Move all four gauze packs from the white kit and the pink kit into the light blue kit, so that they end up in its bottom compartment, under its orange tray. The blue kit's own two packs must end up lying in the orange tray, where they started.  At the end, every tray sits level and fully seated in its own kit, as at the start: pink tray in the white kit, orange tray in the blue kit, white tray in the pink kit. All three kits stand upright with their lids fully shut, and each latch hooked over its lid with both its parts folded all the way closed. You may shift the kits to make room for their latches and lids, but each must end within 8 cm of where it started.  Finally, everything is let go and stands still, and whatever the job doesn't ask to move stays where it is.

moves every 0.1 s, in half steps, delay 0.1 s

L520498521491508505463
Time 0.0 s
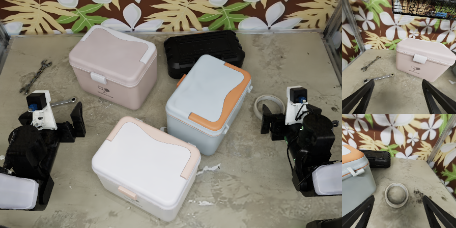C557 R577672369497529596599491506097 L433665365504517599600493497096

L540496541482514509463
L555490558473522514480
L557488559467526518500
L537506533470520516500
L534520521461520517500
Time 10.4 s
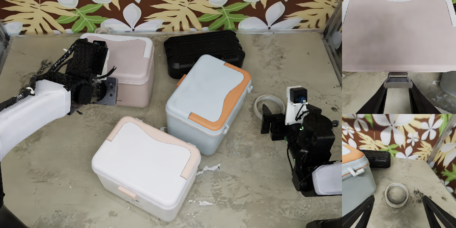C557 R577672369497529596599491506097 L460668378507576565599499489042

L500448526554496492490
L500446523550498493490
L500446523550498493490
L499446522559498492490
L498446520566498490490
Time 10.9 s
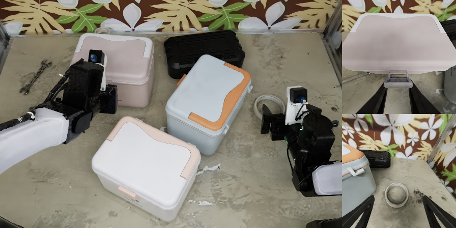C557 R577672369497529596599491506097 L460668378509560580599499489042

L498456515565498491490
L497464511559498492490
L497468511548496494490
L499474510532496494490
L497480507520498497490
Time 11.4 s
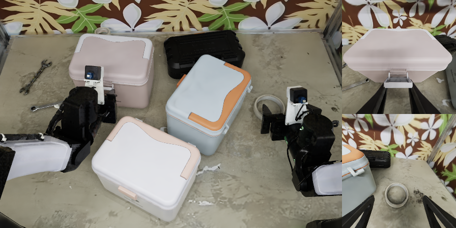C557 R577672369497529596599491506097 L459669378511537592599500489042

L496486505511498498490
L497492502507498500490
L496498500504498500490
L494502499503498501490
L496504498
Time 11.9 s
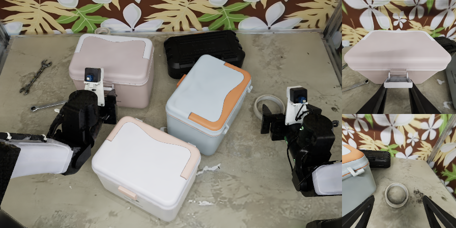C557 R577672369497529596599491506097 L459669378511536593599500489042

L496504498
L496504498
L494504499
L494504499
L496504498
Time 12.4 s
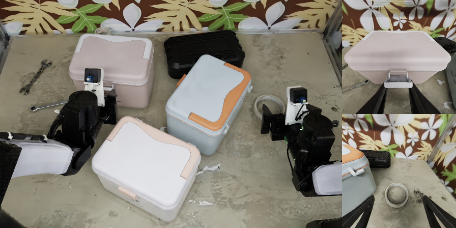C557 R577672369497529596599491506097 L459669378511535593599500489042

L496504498
L494504499
L496504500
L497504499
L497504499
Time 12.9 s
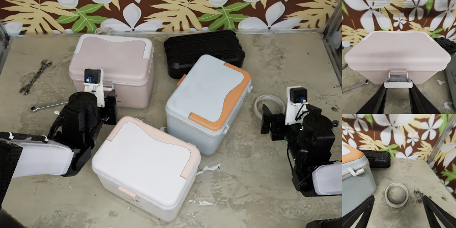C557 R577672369497529596599491506097 L459669378510534593599500489042

L497504499
L497504499
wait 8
L499502498498500501518
L499502498498500501518
L500500500498502501513
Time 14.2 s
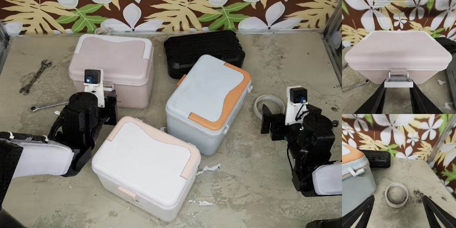C557 R577672369497529596599491506097 L458670377508536593600501491058

L507490503
L510484505505504497500
L510484505505504497500
L509480504489504497500
L507474503473502498500
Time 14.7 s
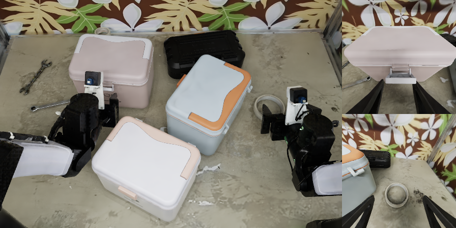C557 R577672369497529596599491506097 L458672377508539592600502491059

L507466503461502501500
L502464499453500501500
L495486489444500504500
L491508477436498507500
L489512471433498506500
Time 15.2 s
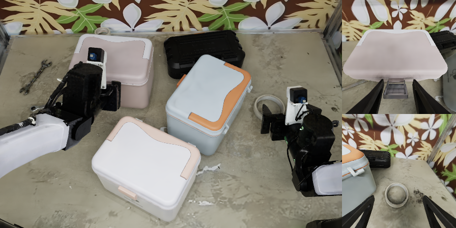C557 R577672369497529596599491506097 L461663381509559581599500489059

L489514471433498506500
L488520472431498507500
L488520470430498508500
L489514467430498508500
L489508467431498507500
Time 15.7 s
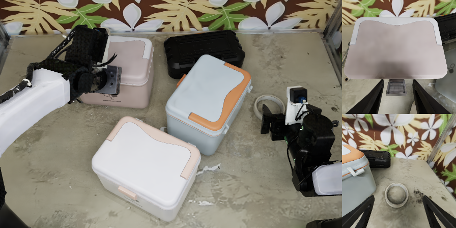C557 R577672369497529596599491506097 L461660382506583556599500489059

L489506462431498507500
L487502463433498506500
L487502463451498504500
L487504463466498502500
L488504465480498503500
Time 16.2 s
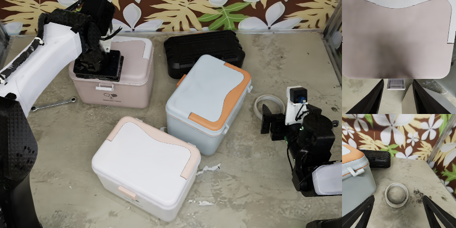C557 R577672369497529596599491506097 L460660380503596528599499489059

L492502476487498501500
L494498487493498500500
L495498491
L497498495
hold
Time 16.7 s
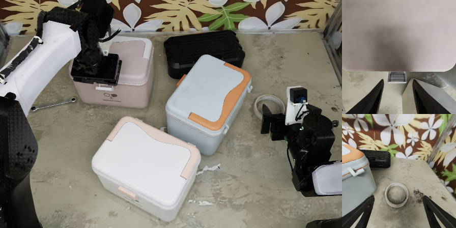C557 R577672369497529596599491506097 L459660378503597523599499490059

hold
hold
hold
hold
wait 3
L499504506500500500480
